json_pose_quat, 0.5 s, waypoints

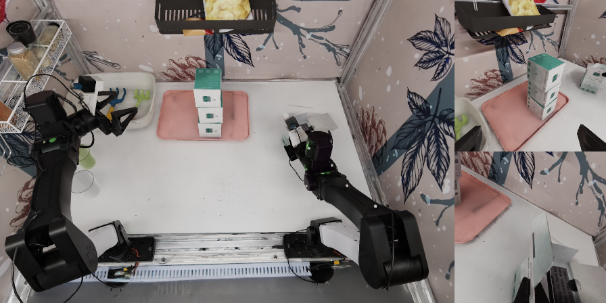R 339 -253 154, 93 14 -35, 28 -88 38, 1. L 331 262 319, 71 -68 -19, -68 -73 2, 88. Camera -172 -15 867, 53 -2 -85, -2 -100 1
{"right": {"position": [0.339, -0.253, 0.154], "rotation": [0.077, 0.789, 0.232, 0.564], "gripper": 0.001}, "left": {"position": [0.331, 0.262, 0.319], "rotation": [0.243, 0.719, -0.276, 0.590], "gripper": 0.088}}

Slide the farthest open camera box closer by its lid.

{"right": {"position": [0.334, -0.253, 0.156], "rotation": [0.081, 0.787, 0.218, 0.572], "gripper": 0.000}, "left": {"gripper": 0.089}}
